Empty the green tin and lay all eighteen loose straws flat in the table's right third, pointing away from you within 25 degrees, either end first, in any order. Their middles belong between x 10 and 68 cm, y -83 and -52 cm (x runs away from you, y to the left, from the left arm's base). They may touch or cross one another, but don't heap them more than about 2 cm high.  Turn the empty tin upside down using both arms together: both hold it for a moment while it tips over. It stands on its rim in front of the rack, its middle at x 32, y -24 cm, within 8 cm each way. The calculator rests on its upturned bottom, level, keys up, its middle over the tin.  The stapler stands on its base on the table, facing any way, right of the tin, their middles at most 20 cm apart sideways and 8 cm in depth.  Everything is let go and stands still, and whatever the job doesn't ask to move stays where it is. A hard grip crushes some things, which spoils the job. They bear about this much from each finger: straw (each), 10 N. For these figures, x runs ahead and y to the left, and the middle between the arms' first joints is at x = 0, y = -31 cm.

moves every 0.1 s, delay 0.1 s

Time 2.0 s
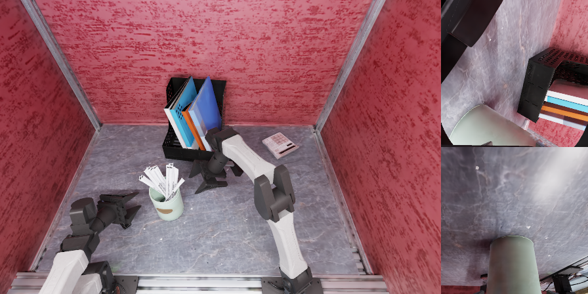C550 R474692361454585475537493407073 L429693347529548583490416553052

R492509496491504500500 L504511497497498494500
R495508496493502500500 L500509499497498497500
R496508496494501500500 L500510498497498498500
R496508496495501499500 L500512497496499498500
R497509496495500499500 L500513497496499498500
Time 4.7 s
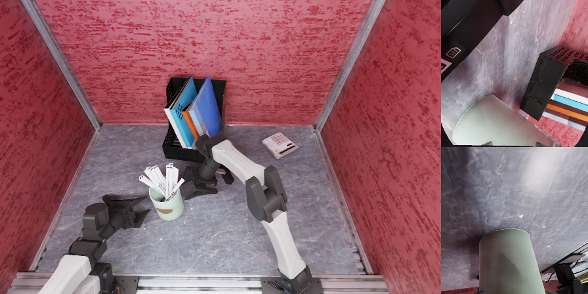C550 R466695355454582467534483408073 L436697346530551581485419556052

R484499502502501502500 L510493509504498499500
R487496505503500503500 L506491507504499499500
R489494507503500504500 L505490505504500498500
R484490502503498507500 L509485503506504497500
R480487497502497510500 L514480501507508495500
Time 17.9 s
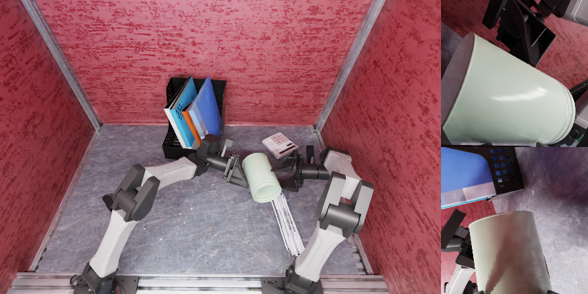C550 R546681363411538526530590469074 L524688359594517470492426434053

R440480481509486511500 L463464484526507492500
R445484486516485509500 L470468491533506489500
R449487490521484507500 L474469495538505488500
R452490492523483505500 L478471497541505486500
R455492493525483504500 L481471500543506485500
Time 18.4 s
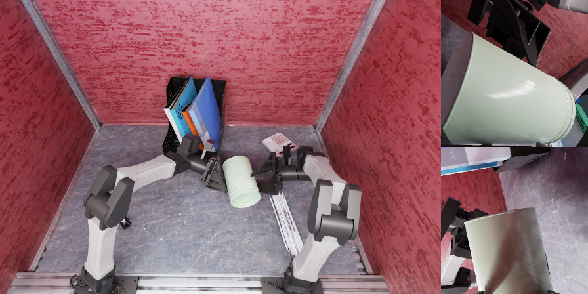C550 R527679357406530514528595485074 L506686355593523472492438422053

R458494494526484503500 L484471503544506485500
R459496494526484502500 L486470504545507484500
R460496495527485500500 L487469504545508484500
R461497497528485499500 L487468504546508484500
R462498498529485498500 L488468504546509484500
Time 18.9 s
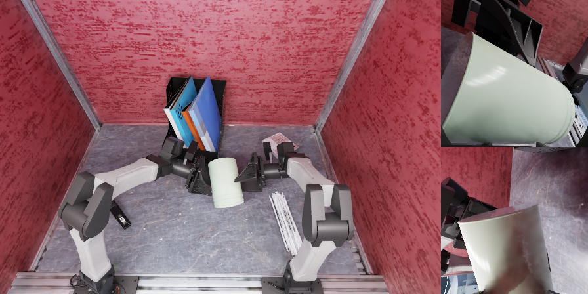C550 R514680355404528504528595515074 L493687355594528481491466406053

R463499500530486497500 L489468503546510484500
R464500502530487496500 L490469503545511485500
R465500505532488495500 L491468503545512486500
R465499507533489495500 L491467503546512486500
R465498511535490495500 L492466504546512487500
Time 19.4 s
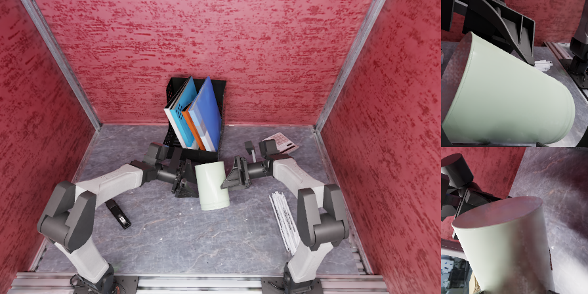C550 R502682353405532496527586544074 L481690356594532489489498401053

R464497514536492495500 L492465504546511487500
R464496518538493495500 L493465505546511488500
R464494520539494495500 L495466505546510489500
R465493523540495496500 L496466507546510490500
R465492526541496497500 L498466508546509492500
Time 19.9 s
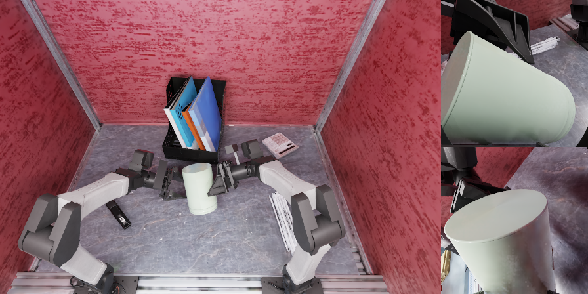C550 R491687351409541494526567569074 L470693357593537501489531406053

R465490529542496499500 L500465509546509493500
R466488530542497500500 L501465508546508493500
R465486530542497501500 L503466506546508493500
R464485529542498502500 L504468504545508494500
R463484529541499504500 L505469503544508494500
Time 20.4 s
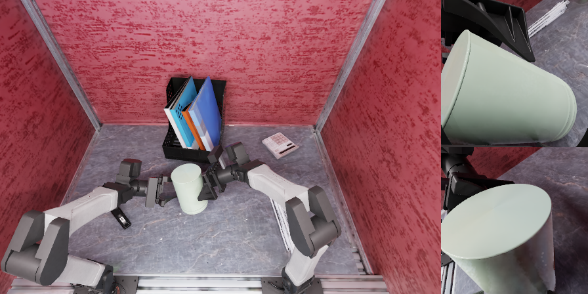C550 R483692353413550500523540589074 L461695360590539520490562422053

R463483528538499506500 L508472501540509494500
R463481528536499508500 L510475500536510493500
R467487527529499511500 L515484498529512493500
R470493525524498512500 L519494496522513492500
R474498524519498512500 L522502494516515493500
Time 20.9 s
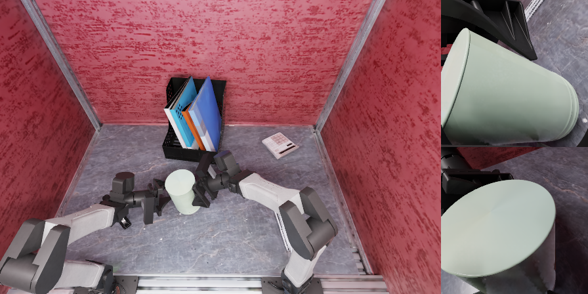C550 R478700353416553508522521595074 L456701361587536533491578439053

R475500521516498512500 L523505492513515493500
R500500500500500500500 L500500500500500500500
R500500500500500500500 L500500500500500500500
R500499498 L502500497
R500498499 L503498500
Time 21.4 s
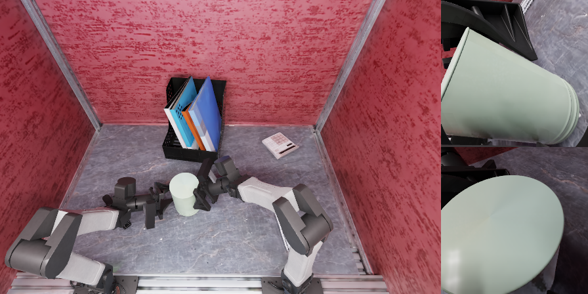C550 R479705353416554508523521595074 L456705361588535534490580441053

R499498500 L502498500
R501498499 L501499500
R502498499 L500499500
R503498497 L500500499500503500500
R505498496 L499501498499503500500
R512496492499498499500 L493500498498504500500
R519492490 L488496499498505499500
R525481490500499500500 L479485507499503498500
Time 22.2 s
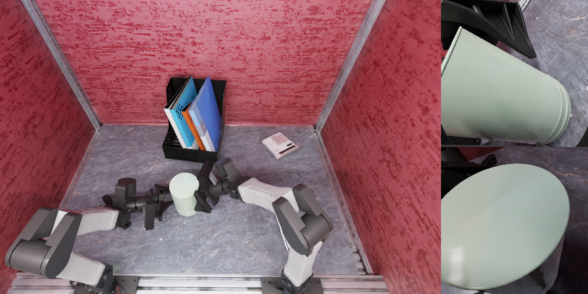C550 R481707350418556505523524594074 L454708359587538530489577437053

R530472492501501501500 L475474515501501498500
R527475497496507501500 L477473516498493497500
R523483498491513500500 L481478512493487497500
R526494495481520497500 L480487503484478496500
R532499493474527496500 L473493501477469495500
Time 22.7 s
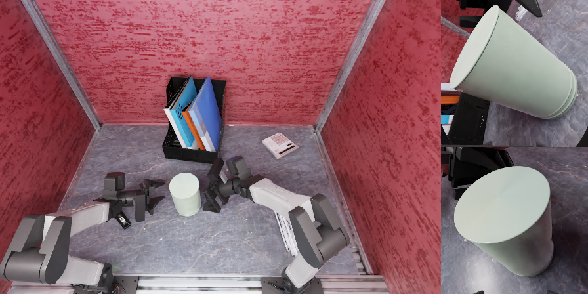C550 R490701348418557508531532590074 L446702363585539537498571430053

R537497495471532495500 L469495499474464494500
R538495496472534495500 L468499497473462493500
R537495496472534495500 L467503495472460493500
R536496494472534495500 L468504493473460492500
R537498494472534495500 L469503492474460492500
